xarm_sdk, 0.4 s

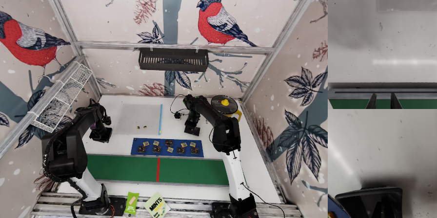R 440 -134 30, -1 -1 -100, 91 -41 0, 3. L 297 364 78, -1 0 -100, 0 -100 0, 19. Camera -82 29 809, 66 2 -75, 4 -100 1
right.set_servo_cartesian([440.5, -134.4, 30.1, -179.7, 1.0, 65.7])
right.set_gripper_position(30)
left.set_servo_cartesian([297.0, 364.3, 78.4, 179.9, 0.7, 0.0])
left.set_gripper_position(179)

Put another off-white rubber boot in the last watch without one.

right.set_servo_cartesian([442.3, -134.5, 59.4, -179.7, 1.0, 65.7])
right.set_gripper_position(0)
left.set_servo_cartesian([296.9, 364.2, 78.4, 179.8, 0.7, 0.1])
left.set_gripper_position(182)
